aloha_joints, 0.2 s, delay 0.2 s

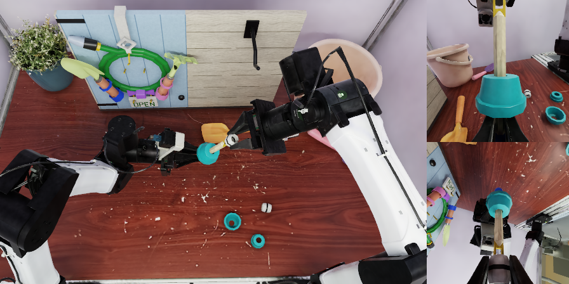R joints 20 91 96 -73 -38 101, 285 -91 278, 5 67 -74, -95 -19 -23, 22. L joints -28 112 47 60 66 14, 304 -22 158, -5 -100 -4, -99 6 -14, 11. Camera -7 -7 861, 44 -6 -90, -2 -100 5
[-0.482, 1.951, 0.818, 1.039, 1.152, 0.244, 0.13, 0.343, 1.584, 1.683, -1.276, -0.669, 1.763, 0.25]

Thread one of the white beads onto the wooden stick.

[-0.482, 1.951, 0.818, 1.039, 1.151, 0.244, 0.00, 0.368, 1.585, 1.628, -1.207, -0.659, 1.789, 0.00]
